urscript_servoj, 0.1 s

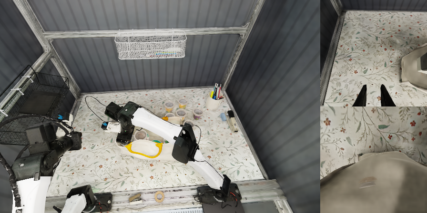R joints 57 137 140 -78 -2 -22, 270 138 145, 10 24 -96, 98 -18 6, 69. L joints 9 42 56 -56 7 6, 225 322 262, 75 0 -66, 0 -100 0, 21. Camera -115 -22 825, 64 -4 -76, -7 -100 -1
servoj([0.9930, 2.3895, 2.4370, -1.3527, -0.0349, -0.3883]) # right
rq_move(64) # right
servoj([0.1562, 0.7272, 0.9838, -0.9839, 0.1217, 0.1025]) # left
rq_move(197) # left

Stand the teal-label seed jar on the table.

servoj([0.9919, 2.3676, 2.4281, -1.3582, -0.0394, -0.3880]) # right
rq_move(81) # right
rq_move(196) # left
